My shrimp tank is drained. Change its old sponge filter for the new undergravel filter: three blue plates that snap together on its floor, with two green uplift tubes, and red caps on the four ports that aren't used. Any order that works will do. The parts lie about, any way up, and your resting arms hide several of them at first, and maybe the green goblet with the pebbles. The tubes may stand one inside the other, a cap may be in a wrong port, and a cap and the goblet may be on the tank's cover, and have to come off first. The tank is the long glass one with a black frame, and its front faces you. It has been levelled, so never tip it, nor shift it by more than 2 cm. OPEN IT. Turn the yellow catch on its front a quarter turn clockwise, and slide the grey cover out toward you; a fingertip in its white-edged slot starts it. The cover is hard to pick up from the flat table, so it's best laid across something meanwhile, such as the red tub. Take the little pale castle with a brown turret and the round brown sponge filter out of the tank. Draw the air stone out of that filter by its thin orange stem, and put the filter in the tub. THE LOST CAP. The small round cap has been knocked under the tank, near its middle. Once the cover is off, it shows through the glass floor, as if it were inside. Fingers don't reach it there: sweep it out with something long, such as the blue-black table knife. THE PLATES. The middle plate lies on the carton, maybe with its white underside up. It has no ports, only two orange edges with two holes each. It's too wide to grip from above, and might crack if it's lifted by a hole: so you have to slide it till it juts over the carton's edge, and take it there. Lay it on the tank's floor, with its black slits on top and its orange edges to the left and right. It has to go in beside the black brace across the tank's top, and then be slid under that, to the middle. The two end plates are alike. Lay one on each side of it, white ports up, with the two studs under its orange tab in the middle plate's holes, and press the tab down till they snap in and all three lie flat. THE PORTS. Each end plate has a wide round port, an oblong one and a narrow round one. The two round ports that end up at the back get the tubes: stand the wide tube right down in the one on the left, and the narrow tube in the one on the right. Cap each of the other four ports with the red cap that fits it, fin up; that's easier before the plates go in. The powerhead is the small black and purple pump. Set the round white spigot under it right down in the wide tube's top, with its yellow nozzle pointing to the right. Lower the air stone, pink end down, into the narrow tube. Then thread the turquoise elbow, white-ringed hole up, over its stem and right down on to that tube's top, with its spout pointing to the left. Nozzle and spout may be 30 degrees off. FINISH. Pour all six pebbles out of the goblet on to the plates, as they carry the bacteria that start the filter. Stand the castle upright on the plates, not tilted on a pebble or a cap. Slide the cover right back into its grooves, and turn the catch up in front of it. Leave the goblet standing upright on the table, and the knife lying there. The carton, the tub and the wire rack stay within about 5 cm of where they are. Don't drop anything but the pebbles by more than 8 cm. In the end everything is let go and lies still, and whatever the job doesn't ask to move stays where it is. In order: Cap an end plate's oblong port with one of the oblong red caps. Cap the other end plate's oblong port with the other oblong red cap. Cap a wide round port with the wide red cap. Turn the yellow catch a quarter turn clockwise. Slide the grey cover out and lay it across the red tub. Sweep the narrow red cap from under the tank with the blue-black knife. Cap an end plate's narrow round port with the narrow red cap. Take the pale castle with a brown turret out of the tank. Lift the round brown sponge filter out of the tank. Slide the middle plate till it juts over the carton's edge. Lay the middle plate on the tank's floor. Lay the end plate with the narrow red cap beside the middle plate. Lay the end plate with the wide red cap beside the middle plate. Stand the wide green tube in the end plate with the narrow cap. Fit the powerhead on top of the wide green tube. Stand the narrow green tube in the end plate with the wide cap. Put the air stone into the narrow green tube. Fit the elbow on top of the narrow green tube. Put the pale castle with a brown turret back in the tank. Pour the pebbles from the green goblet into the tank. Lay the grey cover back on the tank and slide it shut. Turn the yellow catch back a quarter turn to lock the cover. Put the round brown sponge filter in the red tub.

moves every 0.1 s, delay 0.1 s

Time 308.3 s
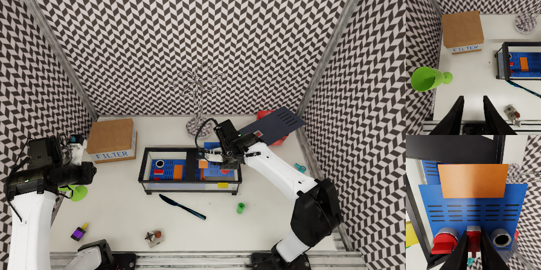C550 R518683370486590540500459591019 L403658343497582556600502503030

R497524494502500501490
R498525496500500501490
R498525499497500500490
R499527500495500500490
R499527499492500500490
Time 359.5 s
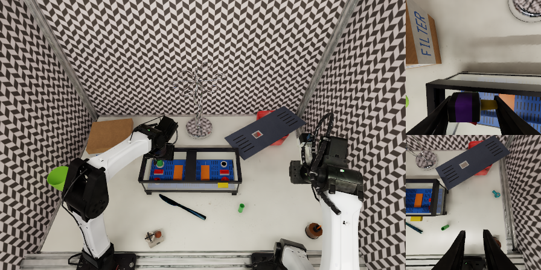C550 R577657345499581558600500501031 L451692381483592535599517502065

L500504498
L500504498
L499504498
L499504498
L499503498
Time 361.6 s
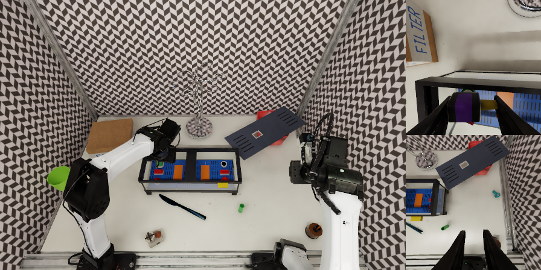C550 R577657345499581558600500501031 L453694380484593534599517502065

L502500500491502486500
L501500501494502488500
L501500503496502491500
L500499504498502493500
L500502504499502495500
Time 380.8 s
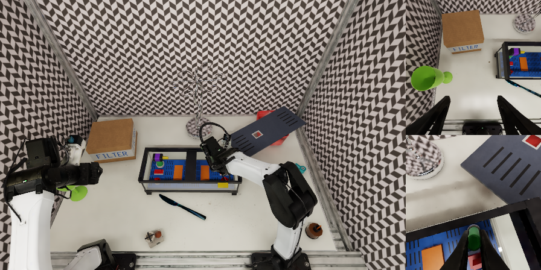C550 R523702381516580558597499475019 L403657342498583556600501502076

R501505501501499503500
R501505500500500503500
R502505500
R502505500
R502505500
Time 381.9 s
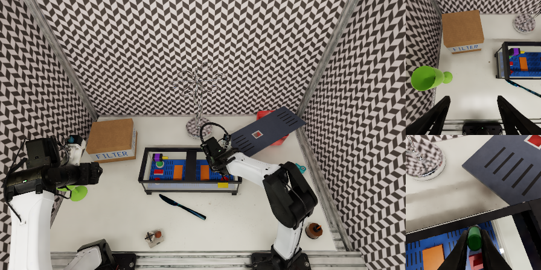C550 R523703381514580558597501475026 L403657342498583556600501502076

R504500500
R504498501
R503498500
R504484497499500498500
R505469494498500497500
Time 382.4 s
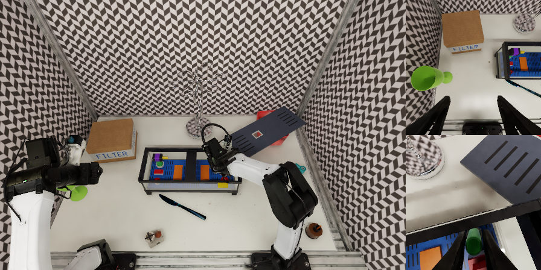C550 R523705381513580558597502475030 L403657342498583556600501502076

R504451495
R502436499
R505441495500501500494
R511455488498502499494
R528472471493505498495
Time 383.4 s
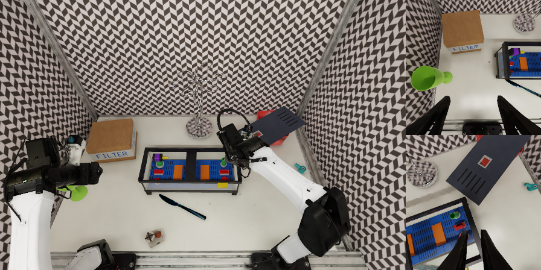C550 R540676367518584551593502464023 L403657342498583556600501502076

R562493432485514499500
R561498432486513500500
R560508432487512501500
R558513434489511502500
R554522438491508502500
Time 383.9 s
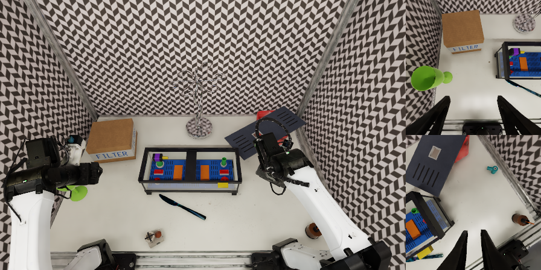C550 R566672344525589538583500445023 L403657342498583556600501502076

R551528442492506503500
R546530448493503503500
R540528455495501504500
R534524465497498504500
R531522471498496503500
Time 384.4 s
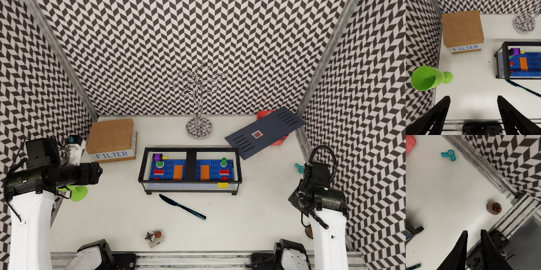C550 R590682320529592527569500427023 L403657342498583556600501502076

R531522475499495502500
R532522477500496502500
R524525488500495502500
R515529500501493502500
R506522509501491501500
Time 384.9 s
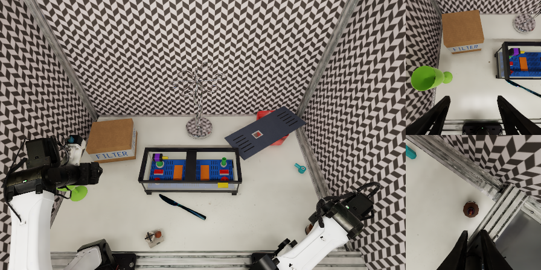C550 R604693307529594520560499420023 L403657342498583556600501502076

R503510508502494500500
R504499507502496499500
R502498506502497499500
R500499504
R499499503
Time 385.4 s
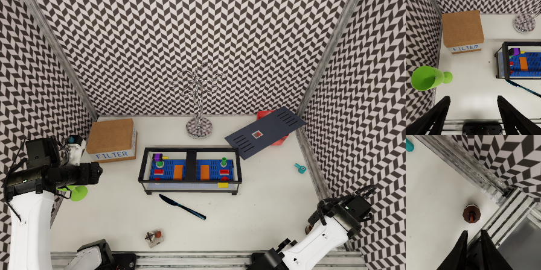C550 R605697308528593522564499423023 L403657342498583556600501502076

R498499503
R499500502
hold
hold
hold
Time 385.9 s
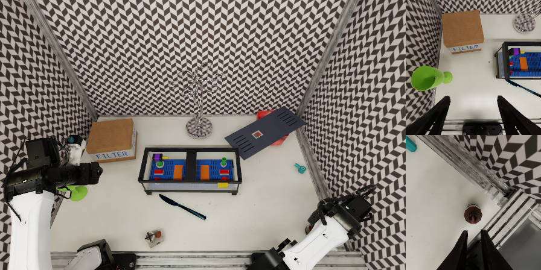C550 R605697309527593523565500424023 L403657342498583556600501502076

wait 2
R503505503
R504510505
R506514506
R504516505
R503514504
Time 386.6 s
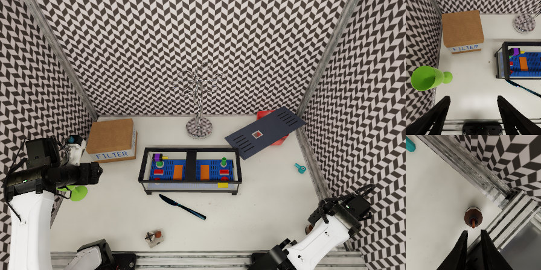C550 R606699310526594523566500425023 L403657342498583556600501502076

R502512503
R501512502
R501512500499502501500
R501513500
R500510500
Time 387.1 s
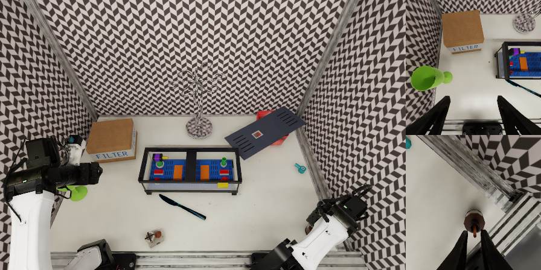C550 R607703312526594524566501425023 L403657342498583556600501502076

R499508499
R499505499
R499504498
R499504498
R498504498
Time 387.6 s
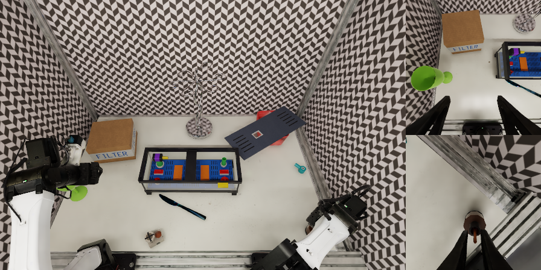C550 R607705312525594523566501425023 L403657342498583556600501502076

R499503498
R500501498
hold
R500500499499500499494
R500500499499500500494
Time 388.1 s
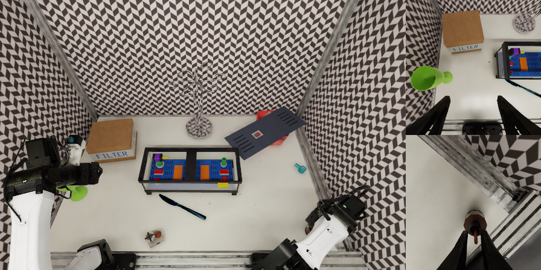C550 R606705312524594523565501424022 L403657342498583556600501502076

R500500499500500500488
R500500499500500500490
R500500500500500500492
R500500500500500500495
R500500500500500500495
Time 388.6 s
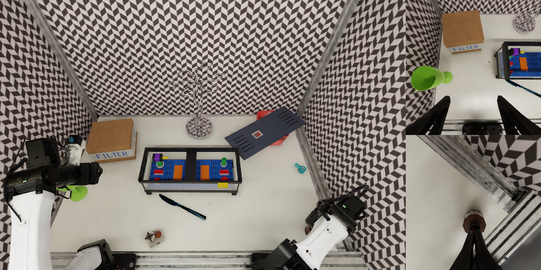C550 R606705312525594522565501424004 L403657342498583556600501502076

hold
hold
hold
R500500500500500500504
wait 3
R499493499
R497486498499500501500
R497479498
R499472499
R500470500
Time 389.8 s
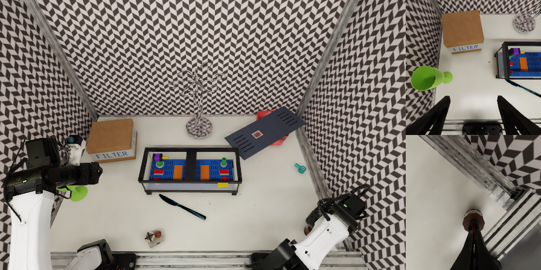C550 R606703311524595522565501424004 L403657342498583556600501502076

R499471499
R498472499
R498472499
R497469499
R496467499499499502500
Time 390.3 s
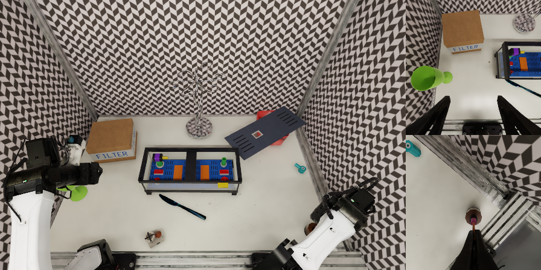C550 R606692312525594522565500424004 L403657342498583556600501502076

R481470507498489502500
R467475515498479502500
R448479526497466503500
R439479530497460502500
R434475534498456501500
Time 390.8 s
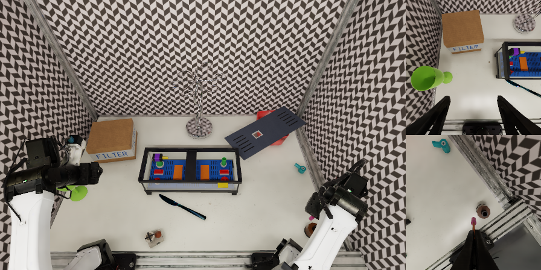C550 R595683319518595527583500444004 L403657342498583556600501502076

R434475534499457501500
R436475534499457500500
R437477535499457500500
R437477536499456500500
R436476536500454500500
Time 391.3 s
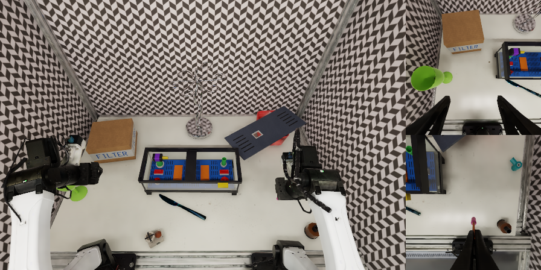C550 R567674334497595531600501507004 L403657342498583556600501502076

R434475536501452500500
R431474535501450501500
R430475534501448502500
R431476533501446502500
R438485537501445502500
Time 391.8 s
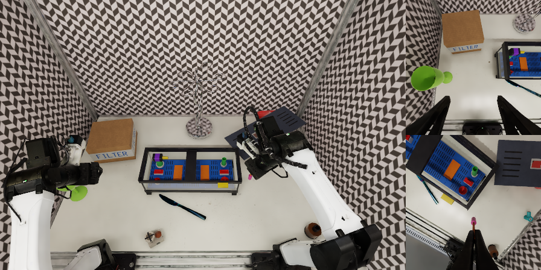C550 R540666351481595524577499564004 L403657342498583556600501502076

R446492542501444502500
R462506551501448503500
R475517556501451503500
R486525546500461503500
R493526536501471503500
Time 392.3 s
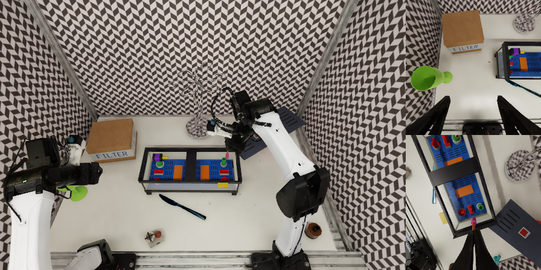C550 R522667375470595511527497596004 L403657342498583556600501502076

R495528513499482503500
R494527501499489504500
R495519497498493504500
R495508498499496504500
R493494501502497505500
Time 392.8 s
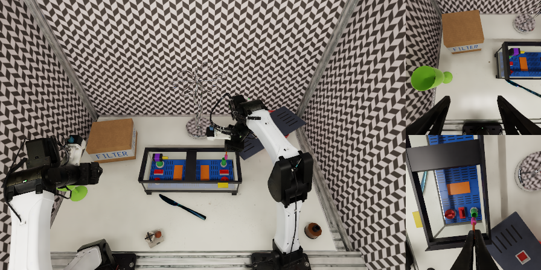C550 R522680380470595503511500599004 L403657342498583556600501502076

R494494499501497505500
R495494497500498504500
R496495496499498504500
R496495496499498503500
R498496497
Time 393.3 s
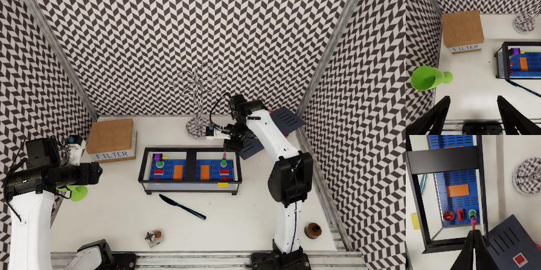C550 R521680381468595504509499600004 L403657342498583556600501502076

R499496498
R500496499
R501497499
R501497500
R501497501
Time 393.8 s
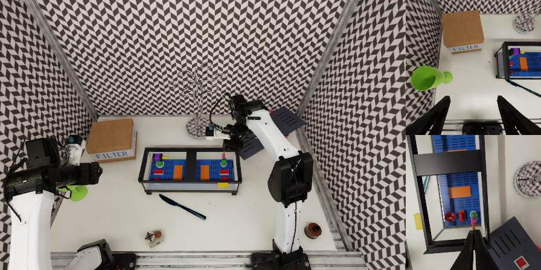C550 R520679380466594502507500600004 L403657342498583556600501502076

R501497501
R501497501
hold
hold
hold
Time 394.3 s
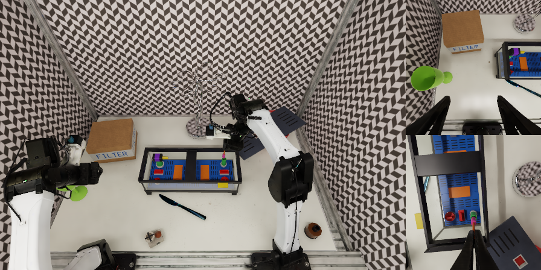C550 R520678380466594503508499600004 L403657342498583556600501502076

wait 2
R501502501499500504500
R501503501499499508500
R502505501498499511500
R502508499496499512500
R501510498496498511500
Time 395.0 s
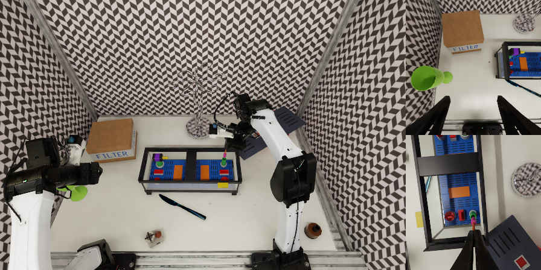C550 R522678381460592503509501600004 L403657342498583556600501502076

R500511498496498510500
R499511498496498508500
R498509498497498506500
R496508498498499504500
R496509497497499502500
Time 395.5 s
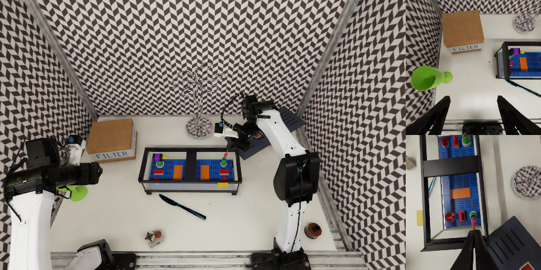C550 R524679381452588501508504600004 L403657342498583556600501502076

R496509497497499501500
R497508497497499501500
R497508497
R498508498
R499506499
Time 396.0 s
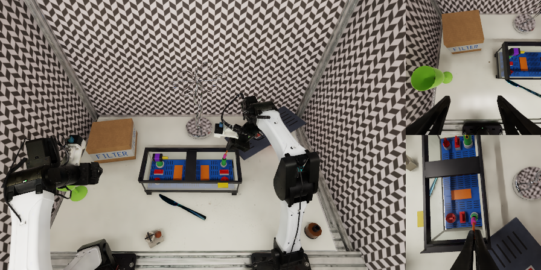C550 R523680381451587499507505600004 L403657342498583556600501502076

R500505501
R500505501
R500505500
R500504500
R500504500
R500502500
hold
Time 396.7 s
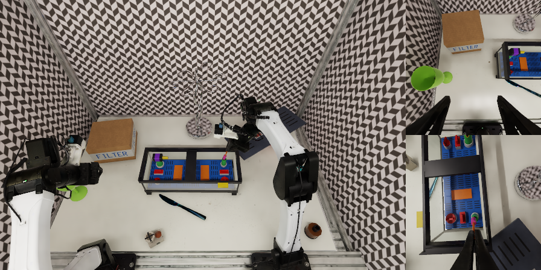C550 R523681381451587498507506600004 L403657342498583556600501502076

hold
R500501501
R500503502
R500505501
R500507500
R500505499
hold
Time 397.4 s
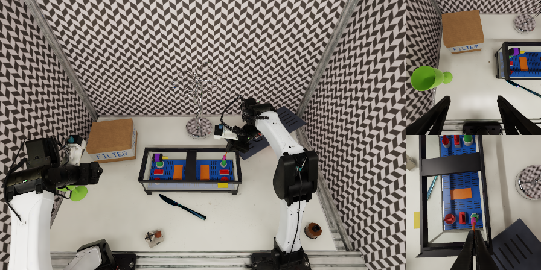C550 R523683381451587498507506600004 L403657342498583556600501502076

hold
hold
R502499500
R504500500
R505500501
R505499501
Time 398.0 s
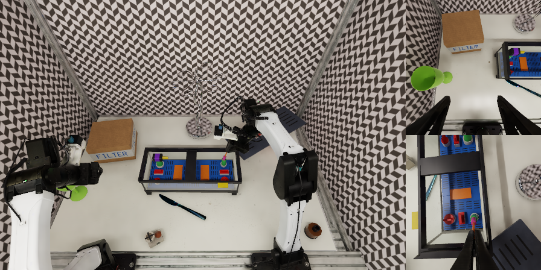C550 R523683381451587498507506600004 L403657342498583556600501502076

R505499501
R504499501
R502499500
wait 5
R500500500501501494500
R498500500503502488500
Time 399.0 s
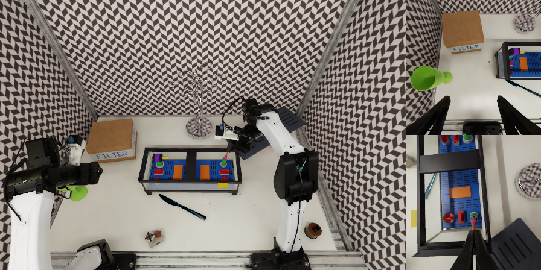C550 R524683381451587498507506600004 L403657342498583556600501502076

R496501500504502485500
R495500500505502483500
R496497502506502486500
R498497504506502488500
R497497504506502491500
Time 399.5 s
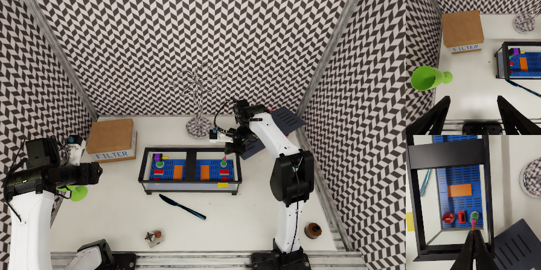C550 R522685380462593499506503600004 L403657342498583556600501502076

R497496504505502493500
R498498504505502495500
R499500505504502497500
R499503505504502497500
R499506503504501498500
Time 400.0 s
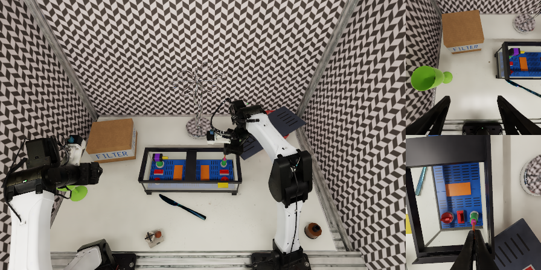C550 R521686380467594501507501600004 L403657342498583556600501502076

R499508502503501497500
R499507502503501498500
R499504503504501498500
R499506502504501498500
R499503503504501498500
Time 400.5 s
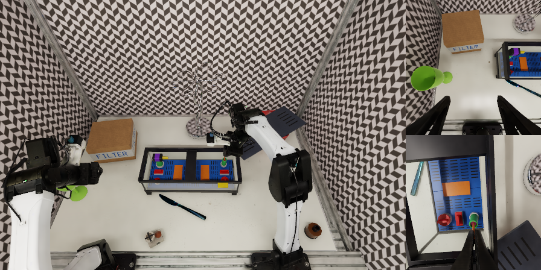C550 R521690380467594501507502600004 L403657342498583556600501502076

R499502503504501498500
R499502503504501498500
R499505502503501498500
R499505502503501498500
R499502502504501498500
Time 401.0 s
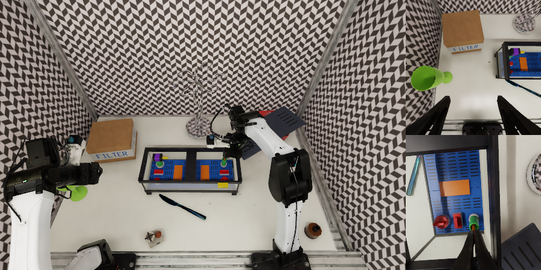C550 R521693380467594501507501600004 L403657342498583556600501502076

R499503502503501498500
R499504501503501498500
R499505501503501498500
R499507500502501497500
R499504501503501497500
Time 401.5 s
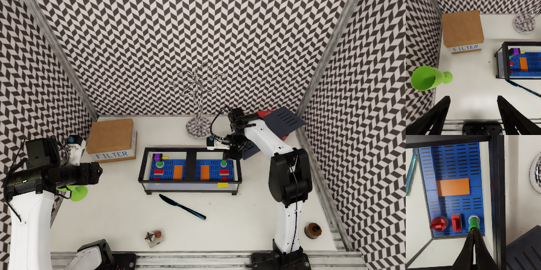C550 R521696380467594501507501600004 L403657342498583556600501502076

R499504501502501497500
R499504501502501497500
R499504501502501497500
R499504501502501497500
R499504501502501497500
R499504501502501497500
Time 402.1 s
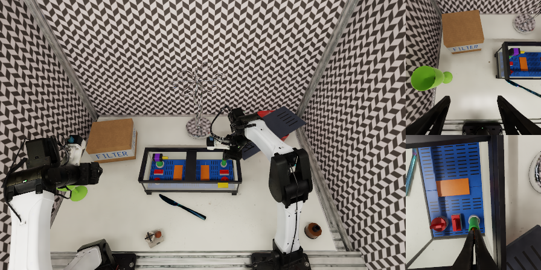C550 R521696380467594501508501600004 L403657342498583556600501502076

R500504501502500498500
R500504501502500498500
R499504501502500498514
R499504501502500498511
R500503500502500497507
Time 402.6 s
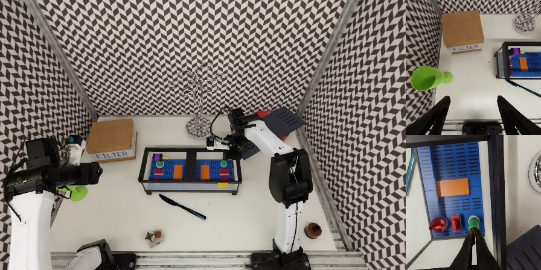C550 R521697380467595502508501600011 L403657342498583556600501502076

hold
hold
R501499499
R502484496499501499500
R503470493497501499500
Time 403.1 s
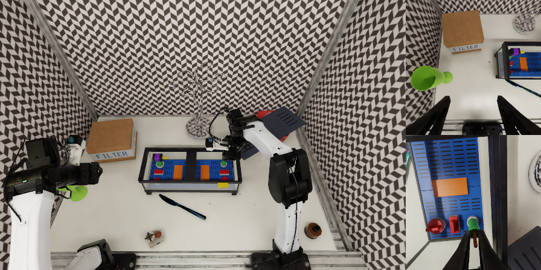C550 R521697381469595504508499600015 L403657342498583556600501502076

R505459496499504499500
R506451500501506500500
R518459500501516499540
R530464499501524499540
R546469499502536498540
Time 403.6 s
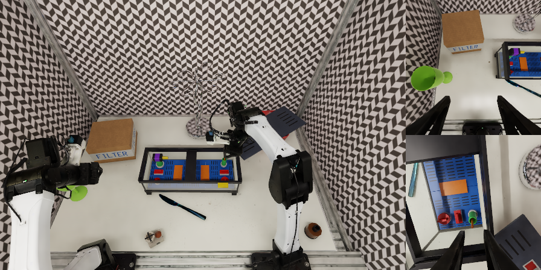C550 R523687381472596505516499599043 L403657342498583556600501502076

R560475500503545498519
R566482500503550498510
R565484503505552498500
R563488506507553499500
R563491507509553500500
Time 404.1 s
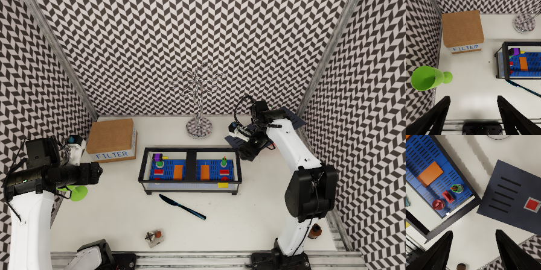C550 R546681378484597518565497576072 L403657342498583556600501502076

R564496508511553501500
R565500509513553501500
R565506511515553501500
R565510512516553501500
R566515514518552501500
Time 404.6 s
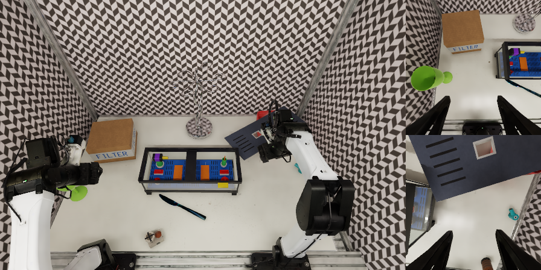C550 R571686376501596529598493521072 L403657342498583556600501502076

R567519515520552500500
R567521515522552500500
R568521515523551499500
R566520517523548498500
R564522517522544498500
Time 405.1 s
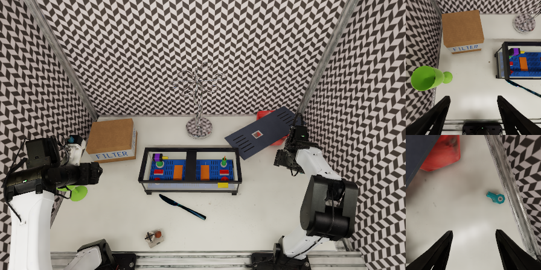C550 R594700374521592534590495458072 L403657342498583556600501502076

R550526518516531498500
R537527518511519498500
R524514518508509498500
R516502516507505497500
R513494512506503497500
